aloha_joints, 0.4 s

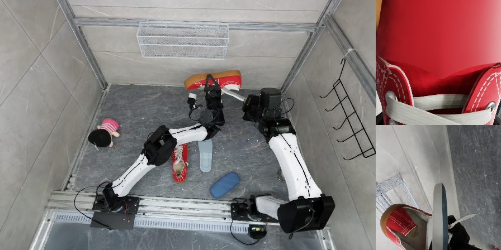R joints 9 69 68 -29 -4 108, 374 -235 314, 85 20 -49, -52 23 -82, 3. L joints -53 147 118 75 -58 -61, 478 -86 320, 90 22 38, -41 12 90, 85. Camera -174 -27 938, 56 3 -83, 6 -100 0
[-0.919, 2.569, 2.060, 1.305, -1.012, -1.069, 0.91, 0.154, 1.204, 1.193, -0.502, -0.068, 1.884, 0.04]

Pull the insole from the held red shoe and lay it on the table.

[-0.903, 2.565, 2.057, 1.339, -1.040, -1.095, 0.48, 0.024, 1.117, 1.075, -0.488, -0.160, 1.877, 0.00]
